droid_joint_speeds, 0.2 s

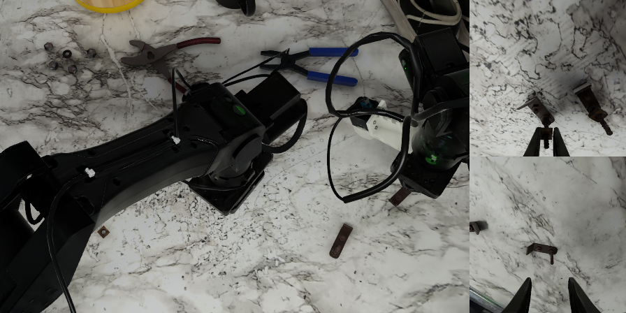R joints 16 92 65 -62 0 -39, 265 -226 78, 0 0 -100, 82 -57 0, 37. L joints -47 116 83 -56 1 -99, 255 24 32, 1 -3 -100, 79 -62 2, 12. Camera -1 9 858, 35 2 -94, 1 -100 -1

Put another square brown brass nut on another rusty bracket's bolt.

[0.00, 0.00, 0.00, 0.00, 0.00, 0.00, 0.58, -0.01, 0.02, -0.01, 0.02, -0.01, -0.01, 1.00]
